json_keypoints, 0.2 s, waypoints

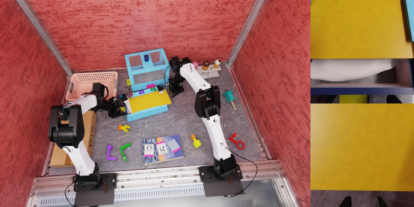R 459 -119 52, -6 22 -97, 97 25 0, 26. L 374 180 44, 15 -63 -76, -97 -23 0, 51. Camera -119 4 887, 53 -1 -85, -6 -100 -2
{"right": {"points": [465.3, -145.1, 168.7, 436.5, -124.2, 51.8, 480.8, -112.9, 51.9]}, "left": {"points": [355.6, 255.5, 135.8, 339.4, 172.0, 44.1, 408.0, 188.2, 44.3]}}

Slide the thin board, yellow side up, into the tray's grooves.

{"right": {"points": [464.2, -143.4, 173.4, 435.9, -121.0, 56.6, 481.2, -109.6, 57.1]}, "left": {"points": [355.6, 255.6, 135.7, 339.8, 172.4, 43.8, 407.7, 188.5, 44.1]}}
